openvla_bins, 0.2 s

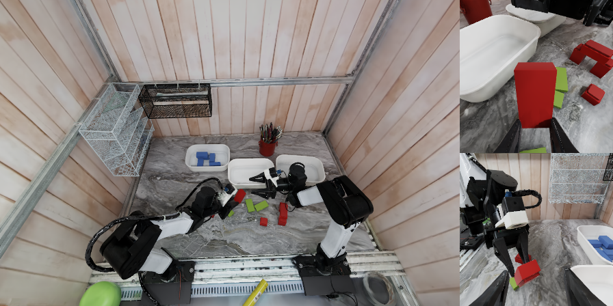R 100 142 825, -100 4 1, -3 -76 65, 59. L 20 218 860, 76 -5 65, 54 61 -59, 31. Camera 897, -2 -63 -78

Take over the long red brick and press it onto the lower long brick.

128 128 128 128 128 128 157 126 122 133 129 149 133 0
